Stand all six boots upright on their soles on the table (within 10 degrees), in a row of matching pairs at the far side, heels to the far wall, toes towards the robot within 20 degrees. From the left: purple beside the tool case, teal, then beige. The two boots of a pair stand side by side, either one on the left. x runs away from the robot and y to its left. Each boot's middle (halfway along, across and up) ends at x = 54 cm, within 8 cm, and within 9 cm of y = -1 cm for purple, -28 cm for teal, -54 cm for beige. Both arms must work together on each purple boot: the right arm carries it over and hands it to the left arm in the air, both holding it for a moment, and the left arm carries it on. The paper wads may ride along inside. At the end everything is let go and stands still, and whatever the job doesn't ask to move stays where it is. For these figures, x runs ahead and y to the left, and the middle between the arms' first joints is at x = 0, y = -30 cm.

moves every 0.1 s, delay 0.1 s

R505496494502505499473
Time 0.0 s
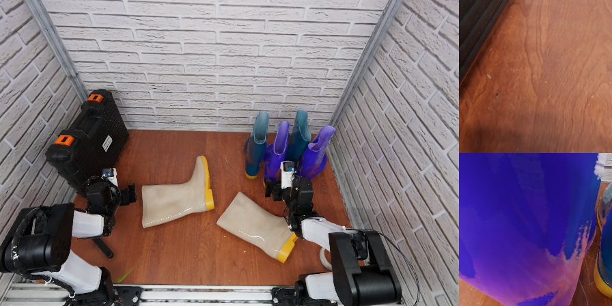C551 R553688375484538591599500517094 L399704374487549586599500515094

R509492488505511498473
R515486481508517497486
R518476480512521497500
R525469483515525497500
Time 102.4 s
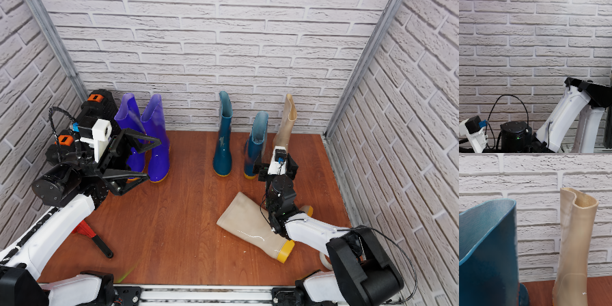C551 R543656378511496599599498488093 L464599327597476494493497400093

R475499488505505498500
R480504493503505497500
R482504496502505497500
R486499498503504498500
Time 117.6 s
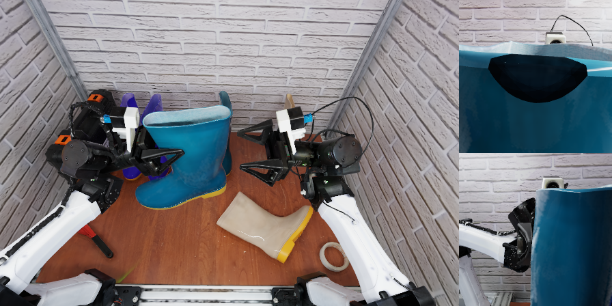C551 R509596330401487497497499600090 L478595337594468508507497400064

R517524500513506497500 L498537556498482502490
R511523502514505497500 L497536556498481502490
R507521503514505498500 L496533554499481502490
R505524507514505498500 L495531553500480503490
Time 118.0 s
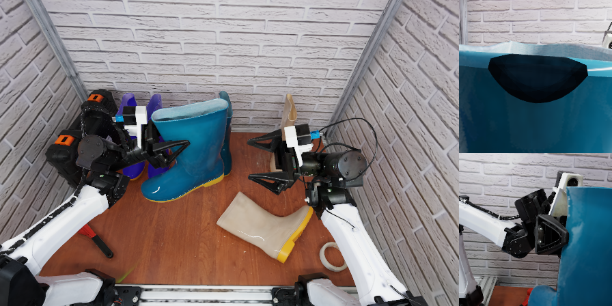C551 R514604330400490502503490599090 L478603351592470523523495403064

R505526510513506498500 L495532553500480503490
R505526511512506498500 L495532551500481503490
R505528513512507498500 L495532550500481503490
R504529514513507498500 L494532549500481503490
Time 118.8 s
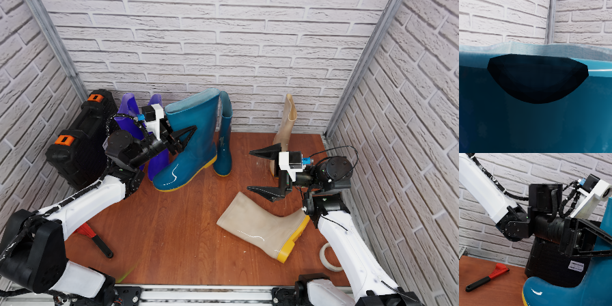C551 R516622335401494509510468594090 L475621379578476558558493419064

R502531520511510498500 L491515540507484503490
R502532521511510497500 L491512539508484503490
R501531520511510497500 L491508537509485503490
R500531519511510496500 L491508536509484503490
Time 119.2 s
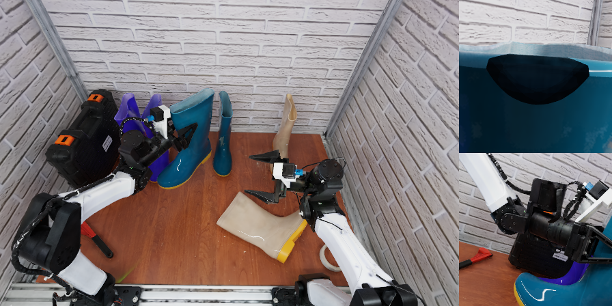C551 R516631339401495515515458590090 L473631393567481572572493431064

R499532518511510495500 L491507536509484503490
R499531516511509495500 L492507534509485503490
R498531515511509494500 L495507534509485503490
R497532514510508493500 L496507534509485503490
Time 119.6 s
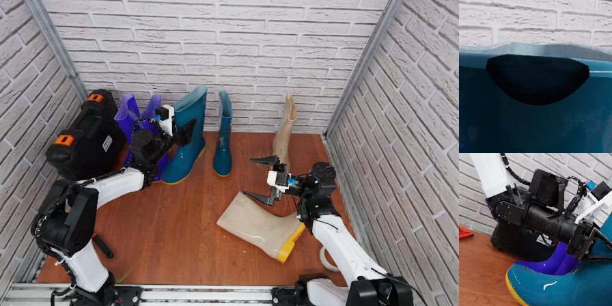C551 R516640343403498523521449583090 L469639405552483584585497447064

R497528512509507493500 L498504530509486503490
R498530513510508492500 L502504530508485502490
R498533513510508491500 L505505531508484502490
R498527510508507493500 L506499523508489501490
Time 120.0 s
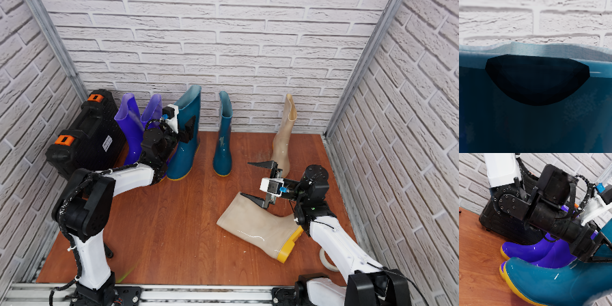C551 R516648346404502529522440577090 L466646417535485592593500464064

R498517507505505495500 L508502522508488500490
R499508504503503497500 L508505522507487500490
R499504503 L509499517508491500490
R499504502 L511504513507493500490
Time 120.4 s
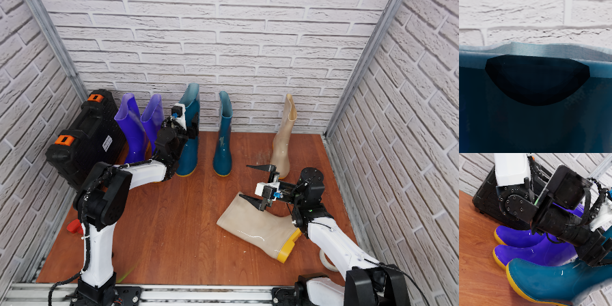C551 R516653348406505534523435573090 L467651425519484597598500481064

R498503501 L510506510506494500490
R498502500 L511505512506495500490
R499502500 L511503509506497500490
R500502501 L510503506506500501490
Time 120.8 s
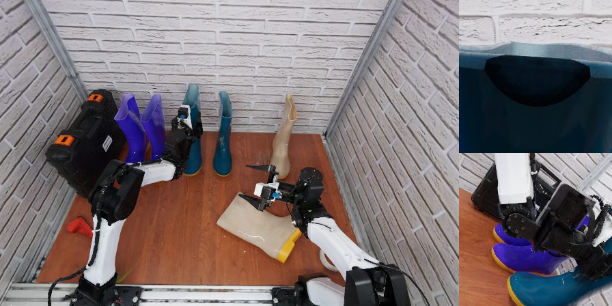C551 R516653348406505534522434572090 L468656429508483598600500492064

L510501504506502501490
L510500503506503501490
L511500503506504501490
L512500503506505501490
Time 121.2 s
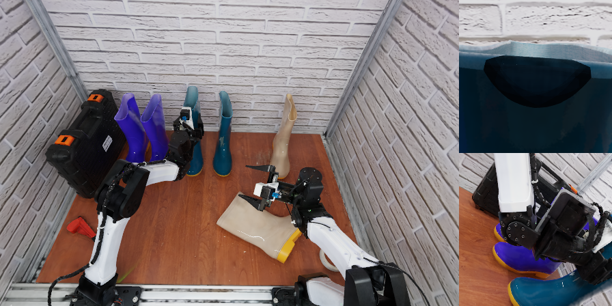C551 R515654348406506534522435572090 L468659431503483599600500496064

L513501503506505501490
L513501503506505501490
L513499501506506501490
L514496500505506502490
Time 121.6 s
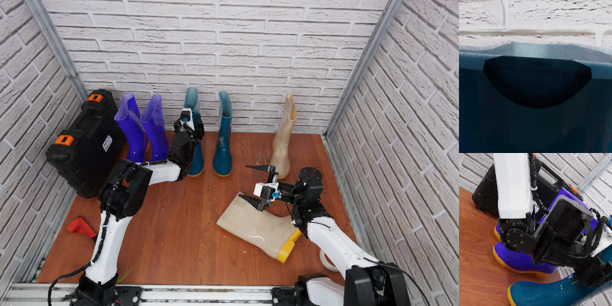C551 R515654348406506534522435572090 L468662432502483599600499498064

L514494499505506502490
L513493499506507502490
L513493499506507502490
L513493499506507502490
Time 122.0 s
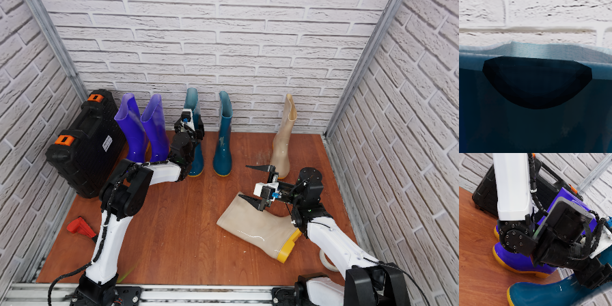C551 R515654348406506534522435572090 L468662432501483598600499499064

L513494499505507502490
L511496499503506501490
L509498499502505501490
L506499500501503501490
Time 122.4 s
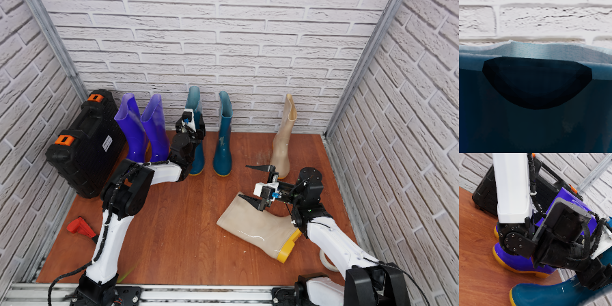C551 R515654348406506534522435572090 L470660432505479598600500495064

L503500500
hold
hold
hold
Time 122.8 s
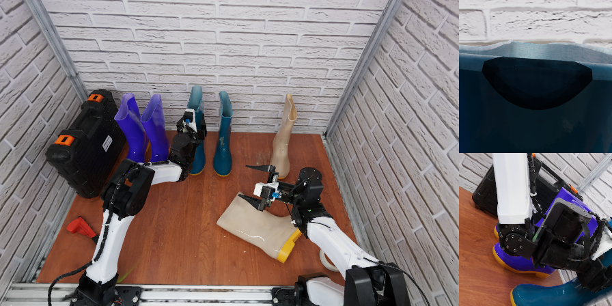C551 R515654348406506534522435572090 L471660432508478597600501492064

hold
L499505500499499498490
L499508499500499497490
L500515499500499496490
L500520498501499495490
L499517498500499495490
L497510498500499496490
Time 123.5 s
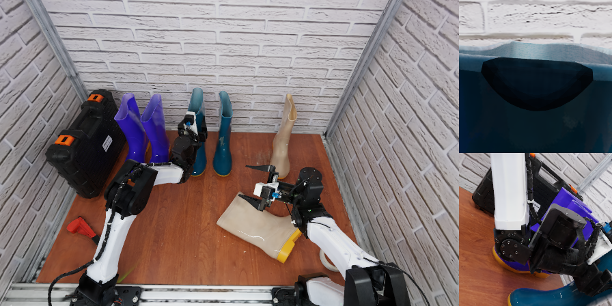C551 R515654348406506534522435572090 L472663432508476597600500492064

L497506499499499497528
L498507499499499497528
L498508499498499497524
L499524502492499501500
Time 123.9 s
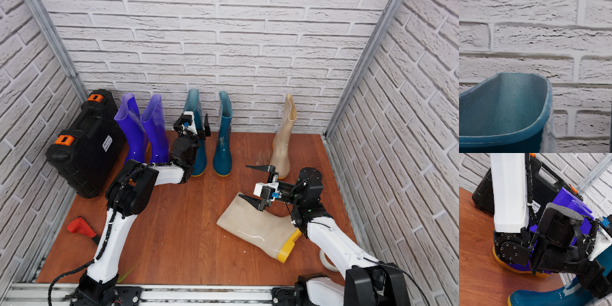C551 R515654348406506534522435572090 L471658430507467594599495491091

L500534505488499503500
L500535506487499504500
L501532506488499505500
L501527505490499505500
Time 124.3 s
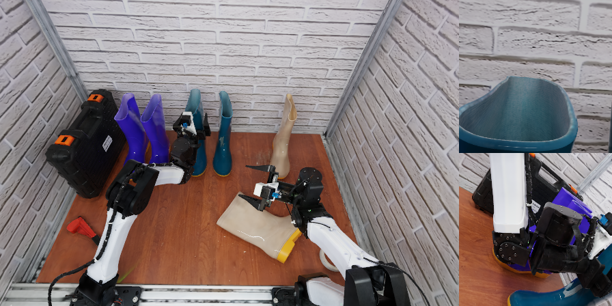C551 R515654348406506534522435572090 L471659430506469595599493492091

L501522492492500504500
L501520478494501503500
L501516466492505502500
L502498460493509499500
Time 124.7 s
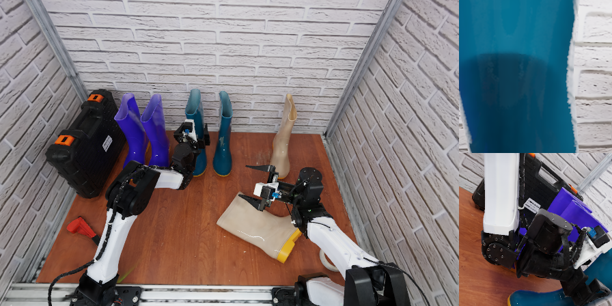C551 R515654348406506534522435572090 L471673427507482598600498492091

L502484465493513496500
L503482473491515494500
L507493481487517495500
L509508484482518496500
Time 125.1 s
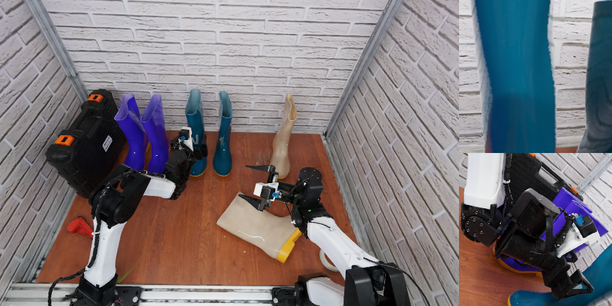C551 R515654348406506534522435572090 L471673415517493598598495482091

L508516487479519497461
L508518487478519497461
L510516486478519497480
L512515484478519497500
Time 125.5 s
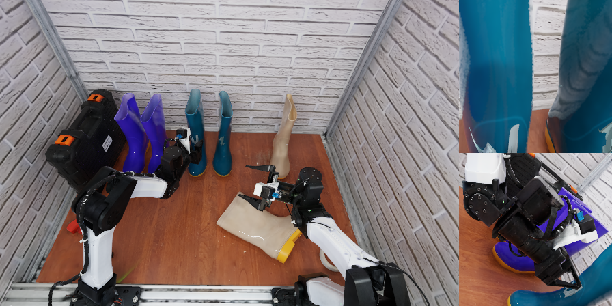C551 R515654348406506534522435572090 L473677411533512594594487469053

L514514482478520497500
L514511482478520496500
L514506483479520496500
L515499484481520495500
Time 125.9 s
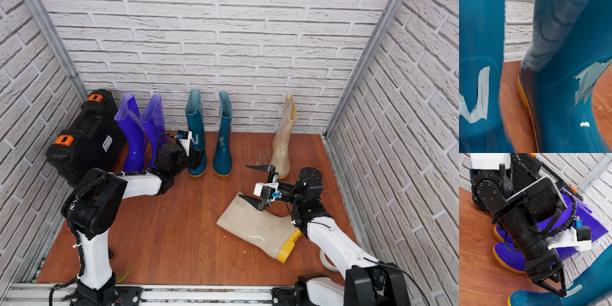C551 R515654348406506534522435572090 L476685406548533581588476458052

L515494483482520494500
L515493481482520494500
L514492479481520494500
L513491478481520494500
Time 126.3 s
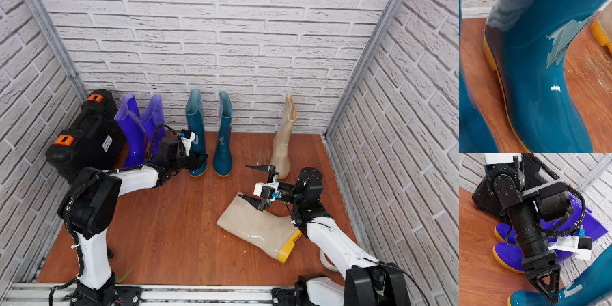C551 R515654348406506534522435572090 L479688401562546564579463451052

L512491475481520494500
L511494473480520494500
L509497471479520495500
L508500469478520495500
